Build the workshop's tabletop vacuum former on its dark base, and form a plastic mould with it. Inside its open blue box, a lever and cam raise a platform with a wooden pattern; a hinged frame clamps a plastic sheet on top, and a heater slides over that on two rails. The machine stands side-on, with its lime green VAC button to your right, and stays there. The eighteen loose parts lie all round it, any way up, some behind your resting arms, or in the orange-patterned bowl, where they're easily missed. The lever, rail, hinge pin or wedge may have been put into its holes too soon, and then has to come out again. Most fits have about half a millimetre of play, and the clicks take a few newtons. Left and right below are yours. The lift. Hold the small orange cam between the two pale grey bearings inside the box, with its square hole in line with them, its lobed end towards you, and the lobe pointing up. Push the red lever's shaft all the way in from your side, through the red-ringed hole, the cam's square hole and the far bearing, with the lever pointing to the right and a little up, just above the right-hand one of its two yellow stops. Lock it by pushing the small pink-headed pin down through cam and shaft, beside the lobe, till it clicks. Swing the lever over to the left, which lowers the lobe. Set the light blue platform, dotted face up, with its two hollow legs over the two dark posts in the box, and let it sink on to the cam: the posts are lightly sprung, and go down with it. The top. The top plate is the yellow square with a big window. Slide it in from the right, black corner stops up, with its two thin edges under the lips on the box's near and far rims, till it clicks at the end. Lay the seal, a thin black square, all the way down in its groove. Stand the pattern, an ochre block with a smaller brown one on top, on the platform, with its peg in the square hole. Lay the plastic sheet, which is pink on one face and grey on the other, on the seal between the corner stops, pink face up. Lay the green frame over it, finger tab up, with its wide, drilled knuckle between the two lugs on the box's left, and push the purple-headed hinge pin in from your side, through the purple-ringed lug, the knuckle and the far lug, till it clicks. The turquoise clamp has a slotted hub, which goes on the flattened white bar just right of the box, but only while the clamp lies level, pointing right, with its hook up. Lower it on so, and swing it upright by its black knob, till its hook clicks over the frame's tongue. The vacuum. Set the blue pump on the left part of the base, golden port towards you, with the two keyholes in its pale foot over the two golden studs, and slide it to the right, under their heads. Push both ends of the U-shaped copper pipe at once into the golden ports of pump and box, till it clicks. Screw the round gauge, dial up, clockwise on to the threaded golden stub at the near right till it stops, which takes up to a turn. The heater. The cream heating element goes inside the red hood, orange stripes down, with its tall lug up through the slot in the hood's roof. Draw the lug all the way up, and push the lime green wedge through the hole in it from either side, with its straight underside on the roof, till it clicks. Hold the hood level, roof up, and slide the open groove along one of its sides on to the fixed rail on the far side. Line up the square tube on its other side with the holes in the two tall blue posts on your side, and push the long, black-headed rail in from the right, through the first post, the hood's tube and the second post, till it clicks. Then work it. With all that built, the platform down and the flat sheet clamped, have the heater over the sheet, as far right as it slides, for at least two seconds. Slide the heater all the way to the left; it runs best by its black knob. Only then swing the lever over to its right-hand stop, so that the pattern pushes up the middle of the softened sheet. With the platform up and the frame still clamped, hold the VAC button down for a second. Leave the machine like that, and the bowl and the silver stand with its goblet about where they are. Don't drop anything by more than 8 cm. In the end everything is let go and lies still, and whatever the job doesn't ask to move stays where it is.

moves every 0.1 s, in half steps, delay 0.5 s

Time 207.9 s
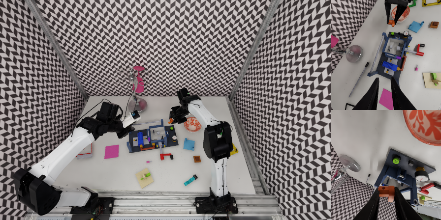C551 R509693386452587507542530414030 L460665358545576546545525414024

R434432471496492543490 L559438506530526485500
R441434474497492539490 L550454513524516487500
R447440476496490537490 L545466516518512489500
R453444477497490533490 L544476515514510490500
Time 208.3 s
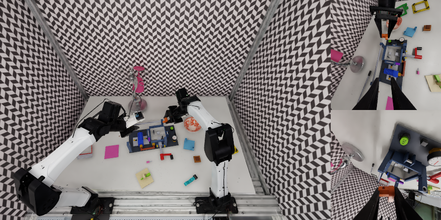C551 R500686383438578505536535414030 L467661358553571547533534412024

R461454485499492527490 L535478514511508491500
R467460485498492525490 L528474512511506491500
R469460485500492523490 L523472508511506493500
R471460486501492522490 L521472505509506492500
